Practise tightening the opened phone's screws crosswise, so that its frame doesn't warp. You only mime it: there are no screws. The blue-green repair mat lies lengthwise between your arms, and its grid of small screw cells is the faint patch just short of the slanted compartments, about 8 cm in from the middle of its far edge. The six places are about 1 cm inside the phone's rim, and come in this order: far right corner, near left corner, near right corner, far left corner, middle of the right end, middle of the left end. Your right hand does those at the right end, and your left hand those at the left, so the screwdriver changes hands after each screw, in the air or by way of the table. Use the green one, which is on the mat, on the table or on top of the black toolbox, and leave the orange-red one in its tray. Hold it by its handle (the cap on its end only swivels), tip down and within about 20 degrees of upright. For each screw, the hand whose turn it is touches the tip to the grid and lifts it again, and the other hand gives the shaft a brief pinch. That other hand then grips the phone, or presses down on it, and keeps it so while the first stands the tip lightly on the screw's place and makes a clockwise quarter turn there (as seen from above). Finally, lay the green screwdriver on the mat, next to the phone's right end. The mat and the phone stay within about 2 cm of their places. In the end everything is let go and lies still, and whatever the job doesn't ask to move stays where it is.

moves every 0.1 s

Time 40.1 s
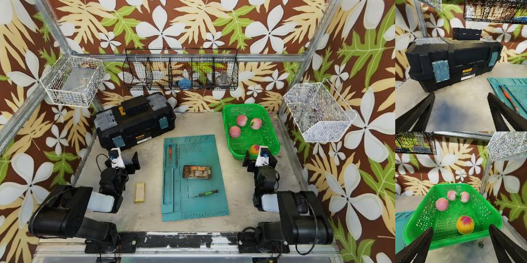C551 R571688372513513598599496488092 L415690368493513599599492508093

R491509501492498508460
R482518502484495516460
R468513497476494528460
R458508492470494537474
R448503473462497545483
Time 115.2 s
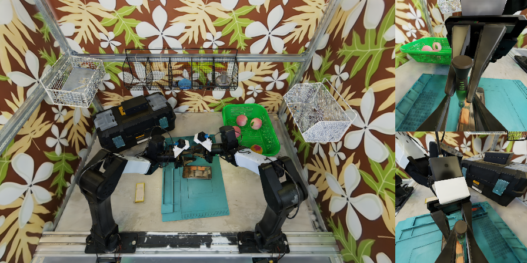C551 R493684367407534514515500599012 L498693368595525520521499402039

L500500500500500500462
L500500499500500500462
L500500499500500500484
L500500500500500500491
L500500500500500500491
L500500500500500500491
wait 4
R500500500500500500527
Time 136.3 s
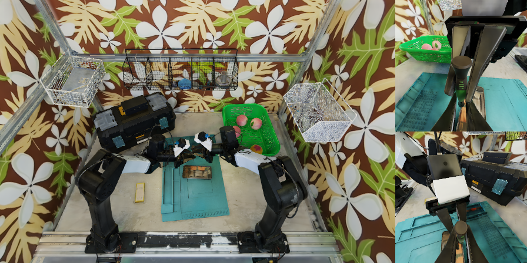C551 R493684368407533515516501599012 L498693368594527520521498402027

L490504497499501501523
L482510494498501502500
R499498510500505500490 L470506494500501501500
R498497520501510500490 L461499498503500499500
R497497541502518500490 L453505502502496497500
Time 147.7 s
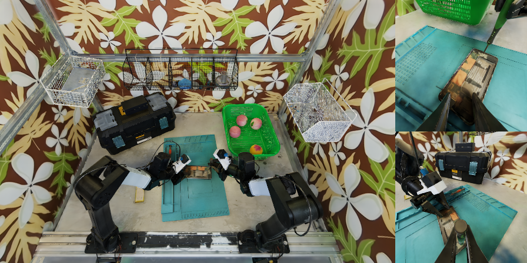C551 R514697361419531549552501586012 L489717360569559541552499415039

R515496512501540503490 L496510496497499503500
R517496511501541503490 L496510496497499503500
R519497509501542503490 L496509496497499503500
R520501510500542502490 L496510496497499503500
R521504510499542501490 L496510496497499503500
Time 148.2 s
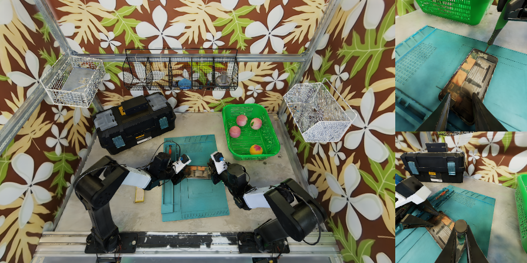C551 R514697361446531578582500557012 L489717360569559541552499415039

R522505507500542501490 L496510496497499503500
R523505505500542500490 L496510496497500503500
R524505503500542499490 L496509496497499503500
R525505501500542499490 L496510496497499503500
R525505499501541498490 L496510496497499503500
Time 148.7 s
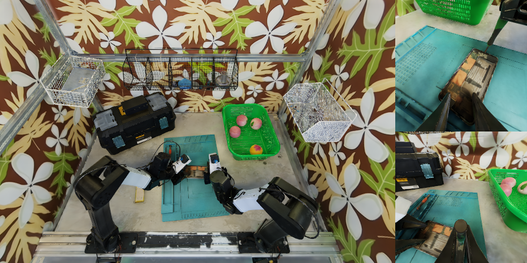C551 R514697362480531593598500521012 L489717360569559541552499415039

R524505497502540498490 L496510496497499503500
R523504496503537497490 L496509496497499503500
R521503495503534497490 L496510496497499503500
R519501495503529497490 L496509496497499503500
R516500495504525497490 L496510496497499503500
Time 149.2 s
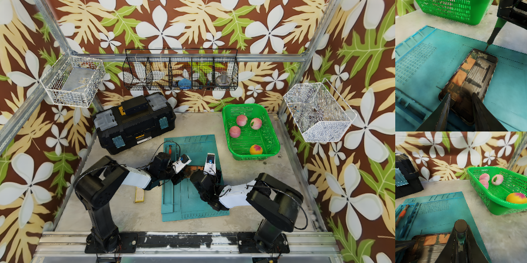C551 R516697362513531594599499487012 L489717360569559541552499415039

R512499496504519497490 L496510496497499503500
R509499497504514497490 L496509496497499503500
R509495497504509498490 L496510496497499503500
R508492498503506498490 L496509496497499503500
R501481501504499500490 L495511495496499504500
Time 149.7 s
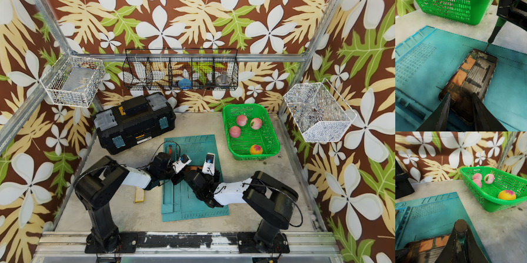C551 R517697362522530593598497478012 L489717360569559541552499415039

R494469504505494502490 L494512493495499504500
R479454507507474503490 L497501495496500503500
R467448508508456502490 L499489496496501502500
R462458505508442499490 L501462496498506498500
R454466501508434498490 L503435496501511493500
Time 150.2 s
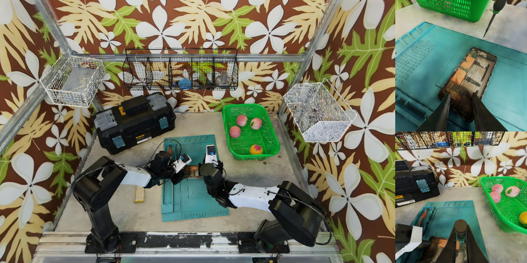C551 R511683365483528594598502517012 L488716359567564537552495414039

R451484495506430496490 L491410501511521479500
R451497489504427495490 L485387512524530463500
R455504484502428495490 L493407519527531459500
R458505482502428497490 L508434517527531461500
R461501484501434500490 L528457509522525473500
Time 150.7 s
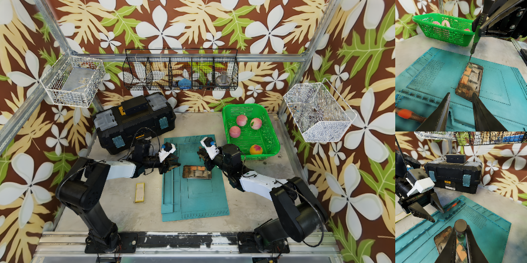C551 R500683368423531555558500581012 L479702364589539525533486406039

R468502486500440502490 L534467506517517483500
R476503490500456502490 L526458507518510488500
R483504496500471501490 L521452509518507490500
R490505494499484500490 L514457508516505491500
R494505495499491500490 L510461507515504491500
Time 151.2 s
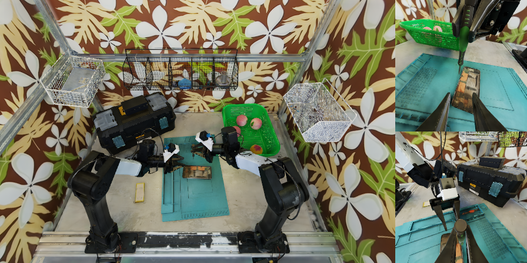C551 R493682368406529517518501598012 L484702365592534520525488404039

R498505496499496500490 L510462506514504491500
R499505499 L510462506514504492500
R499505501 L509465505513504493500
R499505501 L507469504512503494500
R499505502 L504476503509502495500
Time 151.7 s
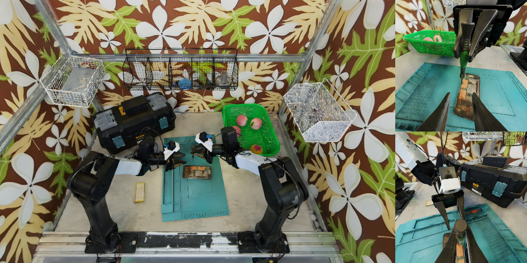C551 R493683367406530514516502599012 L487695366594527519521494402039

R499503502 L502485502506501497500
L501493502503500499500
R500498501
R500498501
R500497501
R500498501
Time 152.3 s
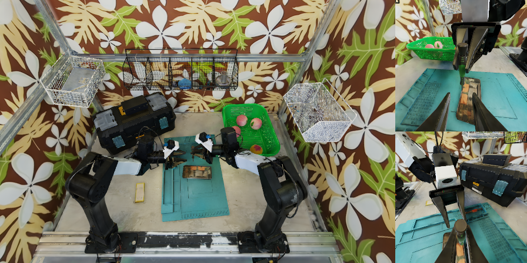C551 R493684367406530514516502599012 L487692366595524519520498402039

R500498501
R500498501
L499502501
L499502500
L499502501
L499502501
L505506503498499501500
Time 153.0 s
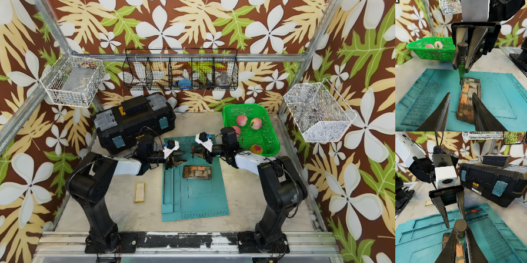C551 R493684367406530514516502599012 L487692366595524519520498402039

L511510504497498502500
L522510506498498502500
L529513506497498502500
L526512505497499501500
L519508504498499501500
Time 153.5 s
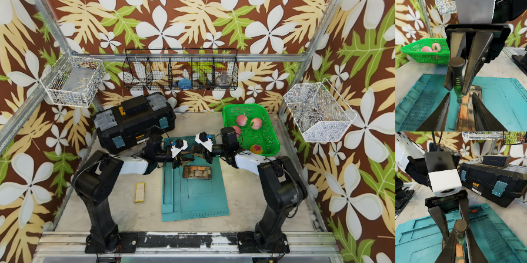C551 R493684367406530514516502599012 L496691367595525518519500402039

L508507504
L503508505
L500511503497499500500
L500511503
L500511502
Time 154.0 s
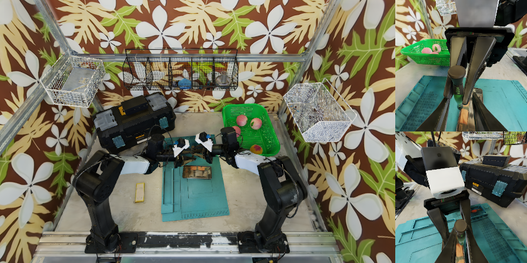C551 R493684367406530514516502599012 L498690367595525519520500402039

L500511502
L500509502
L499506501
L499502501
hold
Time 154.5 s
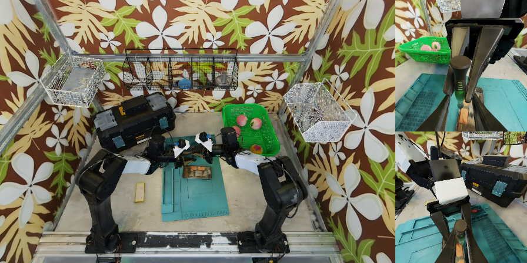C551 R493684367406530515516502599012 L498693368595525519520498402039

hold
hold
hold
L500501499500500501461
L500501499500500501461
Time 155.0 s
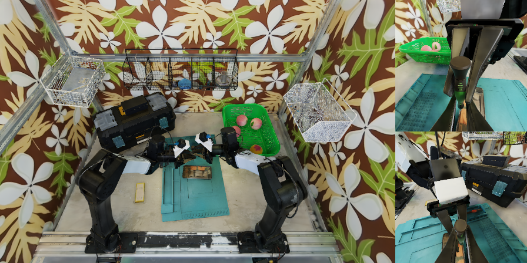C551 R493684367406530514516502599012 L498693368595525519520498402014

L500501499500500501484
L499501499500500500490
L499501499500500500490
L500501499500500500490
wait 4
R501499500500500500527
R501499500500500500527
R509499493500498500521
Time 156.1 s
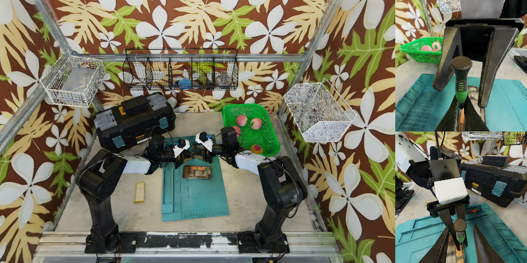C551 R493683368406530515516501599038 L498693368595525519521498402011

R516498485500495500500
R533497492501500500500 L496500511500496500490
R545499498501504501500 L492500522500492500490
R538519508501515504500 L489501540500486500490
R525535515501523507500 L486500558500480499490
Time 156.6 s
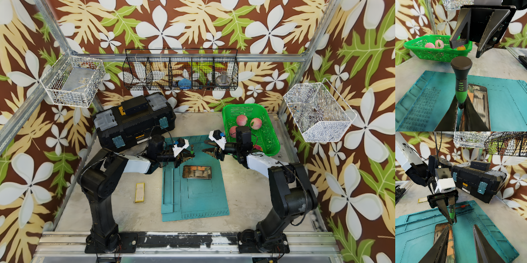C551 R508682372408527528528494596038 L496695372593526525526497404011

R507543506499518506500 L486498572502476498490
R497537502498512505500 L486496577504475498490
R494524501500508505500 L488504571504477498490
R494520499501506506500 L488511564504479498490
R496523498499506506500 L492525537502488499490
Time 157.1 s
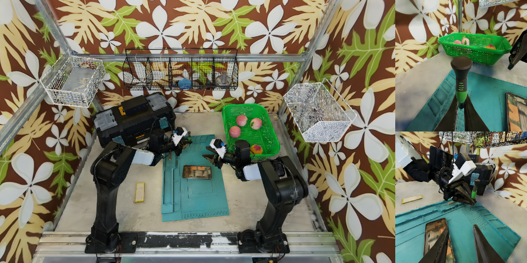C551 R509694373412522542542496591038 L492701396584526548550499413011

R496526496498506505500 L496534515501495500490
R495526495498506504500 L498529504500498500490
R493525495498505504500 L499521503500498500491
R491520498498504504500 L497519501496498502491
R489516501499503504500 L496524498493498504491
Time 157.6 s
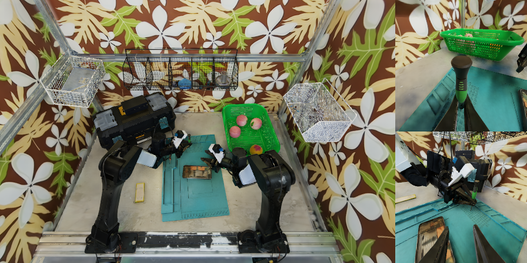C551 R507702374414519547548497588038 L491708397584525549551499414011

R487513501499502503500 L496521498492498504491
R487514501498502503500 L496518498492498504491
R487515501498501502500 L499505496494499503491
R488518499497501502500 L501493495496500502491
R489518498496501502500 L502476485497502502491
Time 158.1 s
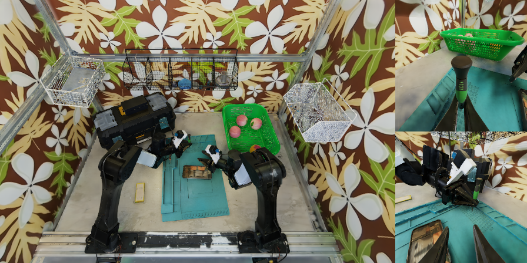C551 R503705375414517549549497587038 L491708397583526549551498414011

R490517497496501501500 L501459477499503501491
R491514497496500501500 L503455462503506499491
R492514497495500500500 L507455454507508497491
R492514497495500500500 L507473458506507498491
R492515496495500500500 L506487469504506498491
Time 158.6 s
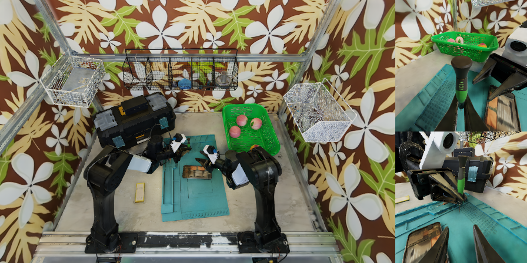C551 R500706376414516549549497587038 L492700382586527544546497411011

R492518496493500500500 L504492488503502499491
R492519496492500499500 L503492501502500499491
R487517499492500499500 L504488504503500498491
R482516502492500499500 L504488504503500498491
R476515505493500499500 L504488504503500498491
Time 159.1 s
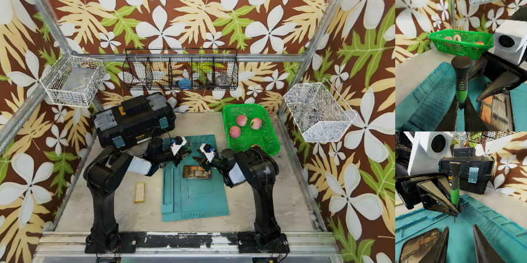C551 R495706378414516549549497587038 L492701380586528543545496411011

R474515507492500499500 L504488504503500498491
R479513506493500499500 L504488504503500498491
R485511505495499498500 L504488504503500499491
R491511501496499499500 L504492501
R494512498496499499500 L503495499
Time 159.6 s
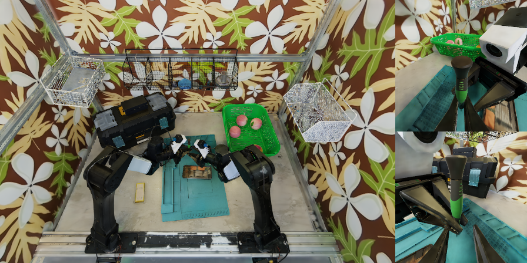C551 R490704382414516549549498587038 L492698382586525544546499411011

R496513495496499499500 L502498497
R496513495496499499500 L501499497
R496512495497499499500 L500499498
R496512495497499499500
R496511495497499499500 L499498499
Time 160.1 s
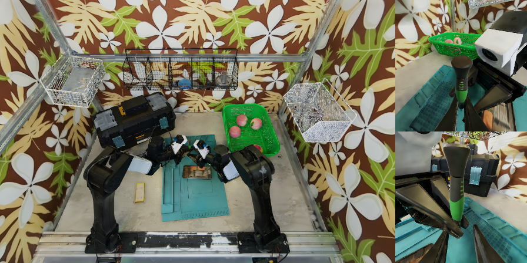C551 R489706382414518548549499587038 L493699381586526543545498411011

R498508497 L499497500
R500505498 L499497501
R501503499 L499498501
R501502499
R501502499
R500502499
R500502499
R500502499
R500502499
R500502499
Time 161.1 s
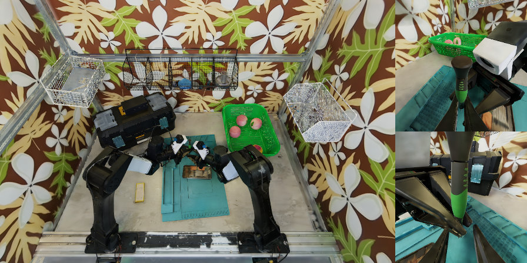C551 R488707381414519548548500587038 L493698381586526543545498411011

R500502499
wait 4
R500501500500500500462
R500501500500500500462
R500500499500500500483
R502500501
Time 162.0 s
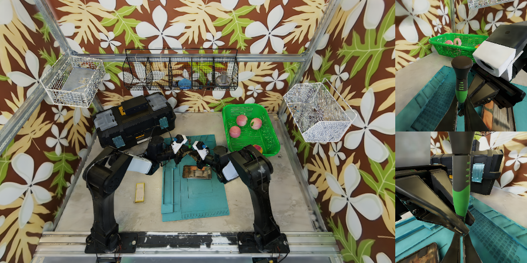C551 R488708381414519547548502588002 L493698381586526543545499411011

R502500501
R502500501
R502500501
R502500501
R502500501
hold
R502500500501500500537
R502500500501500500537
R508499493500498499524
R514496488499496500500
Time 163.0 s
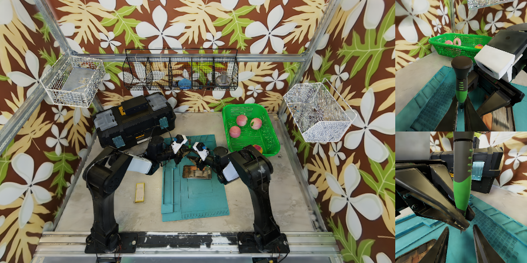C551 R490710379415521547549501587038 L493698381587526543545498411011

R530504474493497495500 L494495503501489499491
R540505465489496491500 L488489505503478498491
R547496450485496481500 L480487500502462498491
R549490441481496473500 L476484498502450498491
R536493448484496473500 L470489491501440500491
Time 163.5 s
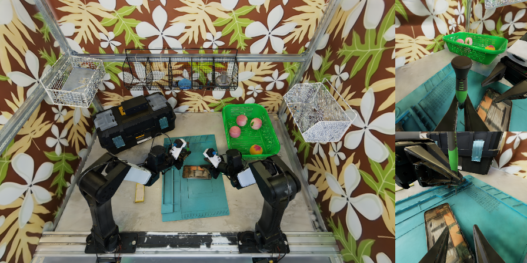C551 R507707366422543545550500587038 L491696376570527566569498427011

R525506459486497475500 L462498488500433502491
R514528474487498483500 L457506484499431504491
R506531487490500491500 L454512482499430505491
R499516496495499497500 L458515480500435506491
R497506498 L466511481502442505491
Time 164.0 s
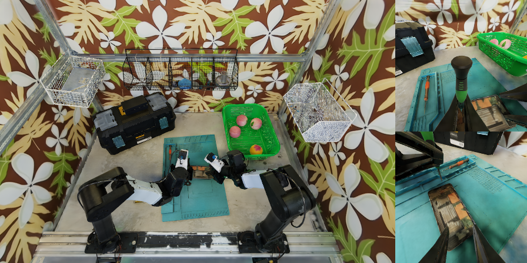C551 R513714360431561540550499587038 L488697366522529593597499478011

R496497499 L476514490502459505491
R495494500500499503500 L481524495500475507491
R495494500500499503500 L481524498499485509491
R495494500500499503500 L485517500499490508491
R495494499500499503500 L488509501500492507491
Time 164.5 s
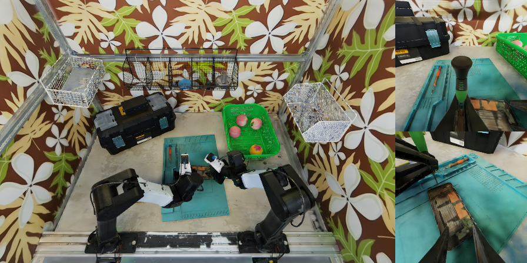C551 R514714360432561540550499587038 L487700363495529596600499506011

R495494500500499503500 L491506501501494506491
R496494500 L491506500501494506491
R497495500 L491507500501495506491
R497495501 L492507501500496506491
R498496501 L495505500500497504491
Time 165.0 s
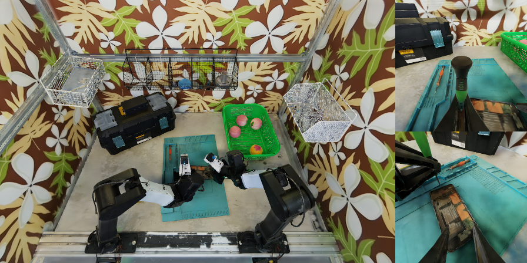C551 R513714359430560539549501587038 L485701364489528595599502510011

R499497501 L498502500500498503491
R500497501
R500498501
R500498502
R500498501
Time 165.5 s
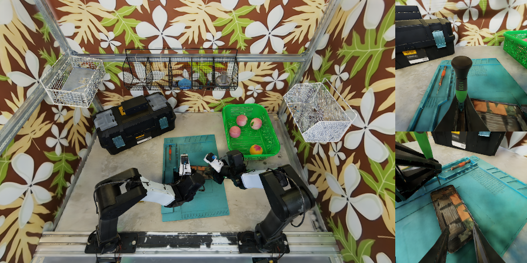C551 R512713359430560539549501587038 L484701364487528595599504512011

R500498501
R500498501
hold
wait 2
R500503502501500500500
R499506503502500500500
